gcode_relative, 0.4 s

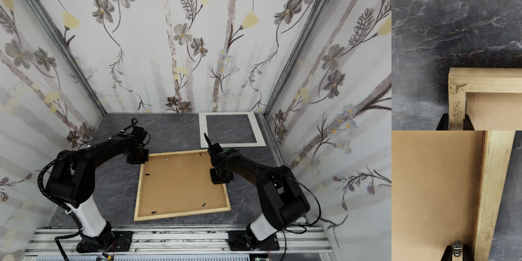R 244 -188 27, 0 0 -100, 11 -99 0, 8. L 356 225 28, 13 2 -99, 9 -100 0, 13. Camera -60 -60 803, 64 -1 -77, -1 -100 1

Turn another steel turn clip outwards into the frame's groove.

T1 G91 G1 X1.0 Y-0.4 Z1.2 A0.0 B0.0 C0.0 S0.0
T2 G91 G1 X0.0 Y0.0 Z0.0 A0.0 B0.0 C0.0 S0.0
